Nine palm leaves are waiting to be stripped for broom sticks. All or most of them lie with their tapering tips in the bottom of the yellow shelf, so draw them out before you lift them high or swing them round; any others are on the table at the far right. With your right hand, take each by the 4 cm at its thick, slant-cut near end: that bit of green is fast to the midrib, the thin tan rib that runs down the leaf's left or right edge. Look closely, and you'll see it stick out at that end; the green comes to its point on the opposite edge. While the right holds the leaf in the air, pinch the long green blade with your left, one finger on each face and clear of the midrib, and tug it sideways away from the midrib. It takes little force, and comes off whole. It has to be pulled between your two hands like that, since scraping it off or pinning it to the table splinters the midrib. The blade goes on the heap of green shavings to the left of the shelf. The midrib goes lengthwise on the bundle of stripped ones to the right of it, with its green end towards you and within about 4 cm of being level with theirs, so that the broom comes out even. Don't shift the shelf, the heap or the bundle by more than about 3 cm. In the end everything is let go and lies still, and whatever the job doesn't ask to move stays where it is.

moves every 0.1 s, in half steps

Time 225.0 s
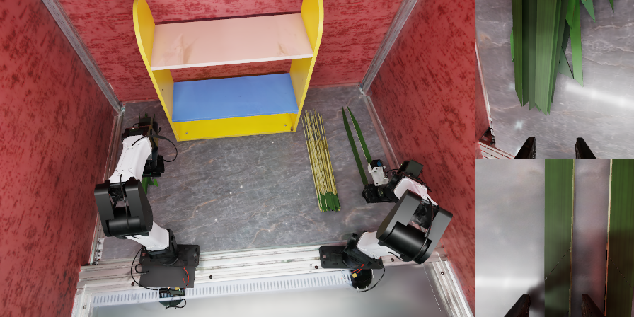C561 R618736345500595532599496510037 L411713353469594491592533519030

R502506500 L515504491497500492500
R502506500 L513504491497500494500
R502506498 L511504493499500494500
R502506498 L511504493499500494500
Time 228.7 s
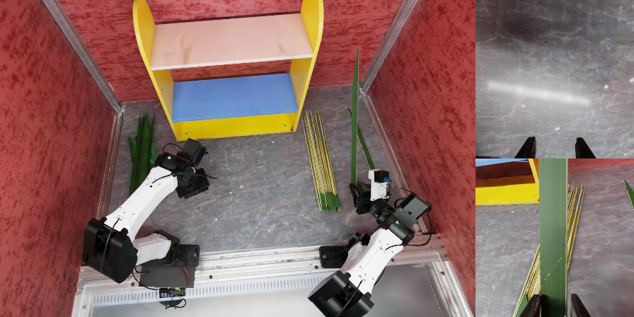C561 R592703340472541587596512526021 L459712339512599510592485535030

R426428497537466512490 L555496511516486481500
R423444490527464511490 L559494512516486477500
R419452484519460508490 L563494512519486474500
R429458485516464504490 L557494510516488477500
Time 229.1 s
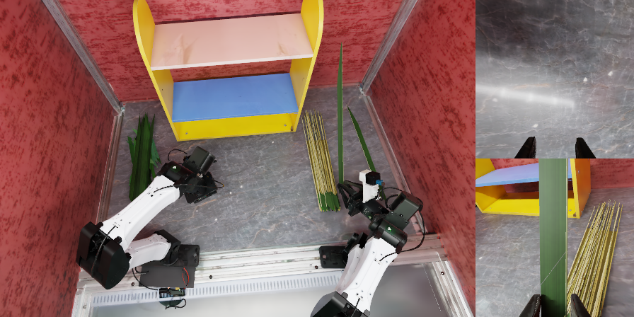C561 R581699339456532584590515541021 L466712337519597516590477538030

R430470479506462501490 L559490512516488475500
R424480475498460498490 L563488514519486474500
R419490468490456495490 L565490512519486472500
R425492469487458491490 L563488512521486470500
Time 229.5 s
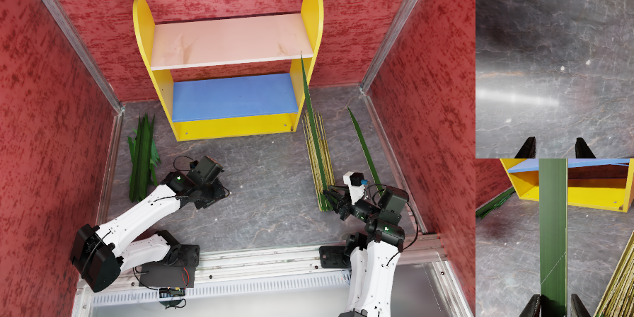C561 R568700335437534569577520560021 L474713334528593521585465538030

R434498473481464486490 L561484518521484470500
R438500476479468484490 L560484520521486472500
R442504478478472482490 L560482520521486472500
R445502483478476482490 L560480520523486472500
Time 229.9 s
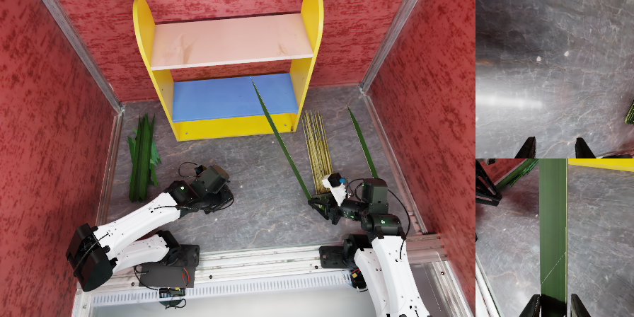C561 R554706328424551542561530574021 L483713332539588529579452539030

R445502487478480482490 L561480518523486470500
R442500492478482482490 L562476520523486470500
R438496498478486482490 L562474520523486468500
R433492506479488484490 L564472520523484466500
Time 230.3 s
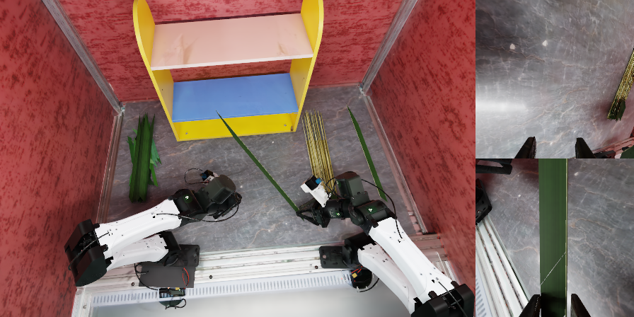C561 R545713322427566518554539575021 L489714331546582535573443538030

R431486511481494488490 L563474518523486468500
R434480518487498493490 L558472520521486470500
R440474522490502497490 L552472521519486472500
R453464526 L538476524516488479500
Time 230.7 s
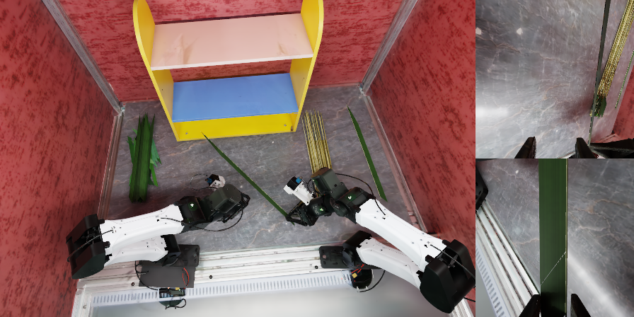C561 R536718319436577499556547568021 L497713330554573542564432536030

R455464526503504508490 L534478521514490481500
R457464524503502508490 L530478519514490483500
R456466522501500508490 L531482515513492485500
R456464522503500508490 L527484515512492485500
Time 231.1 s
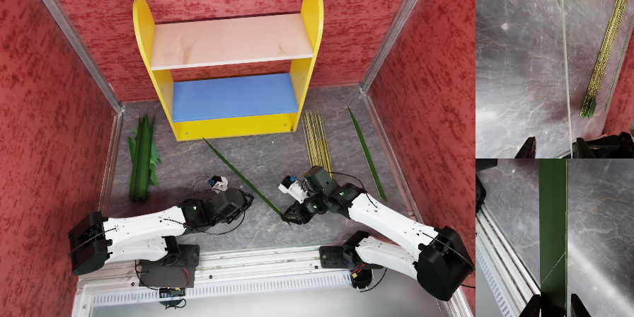C561 R534719319438579495558550564021 L500712330556569546560428535030

R458464520505500511490 L525484514511494487500
R458464520505500511490 L525486514511494487500
R458464522505500511490 L525486512511494487500
R458464522505500511490 L523486512509494489500
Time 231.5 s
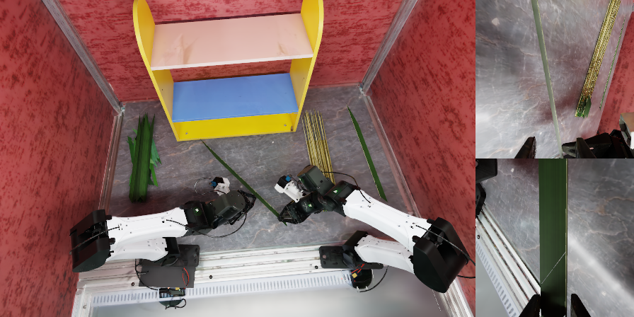C561 R531720319440579491560553560021 L502712329558566548556425534030

R464462521509498511490 L519484514509494491500
R470462521511498513490 L517484516509496491500
R474460522513498513490 L515484515509496493500
R474462520513498513490 L513486513507496493500
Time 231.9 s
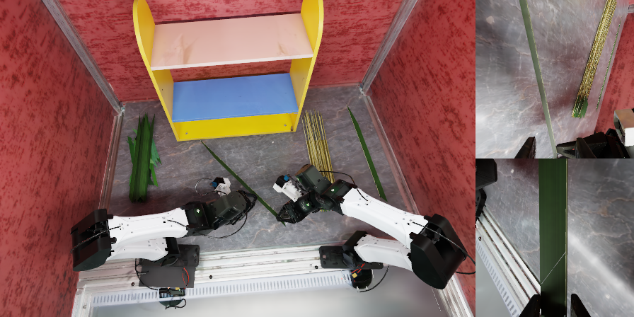C561 R530720319440580490561553559021 L503712330559564549555424534030

R474462520515498513490 L511490513507496495500
R474462520515496513490 L511490513507498495500
R478466518513496511490 L509490511506498497500
R485476513509498509490 L507490507
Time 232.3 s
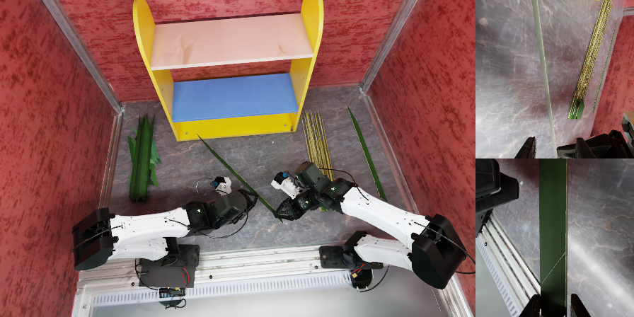C561 R527716322437578493559553561021 L504711331559562551553422534030

R493488505506498505490 L504494504
R498494500 L502496502
R500496498
hold
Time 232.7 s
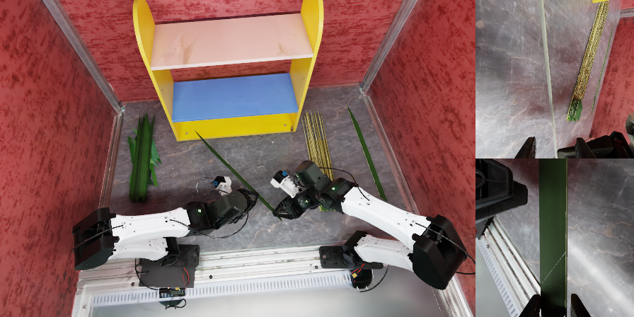C561 R527715322436577494558553562021 L504711331559562552553422533030

hold
hold
hold
hold
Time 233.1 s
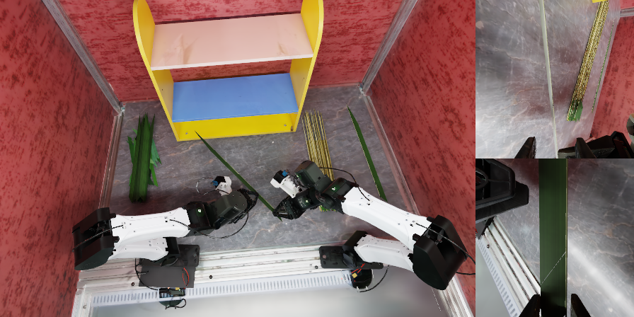C561 R527715322436577494557553563021 L504711331559562552553422533030

L513514515495496493500
L524526526491494489500
L524526522489494489500
L515512513491496489500
